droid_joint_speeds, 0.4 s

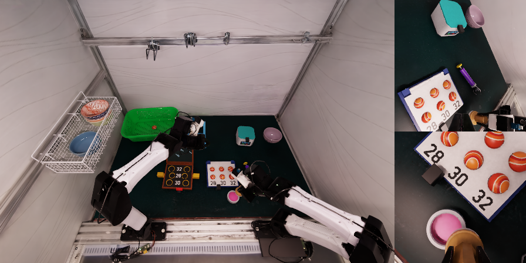R joints 41 52 30 -40 -2 -3, 162 -157 89, 33 33 -88, 70 -72 -1, 23. L joints -33 88 75 -28 27 -29, 321 6 258, 32 -76 -57, -42 -65 63, 0. Camera -129 57 874, 65 0 -76, -1 -100 -1

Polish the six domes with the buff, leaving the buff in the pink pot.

[0.15, 0.05, -0.06, 0.12, 0.01, 0.00, 1.00, 0.00, 0.00, 0.00, 0.00, 0.00, 0.00, 1.00]
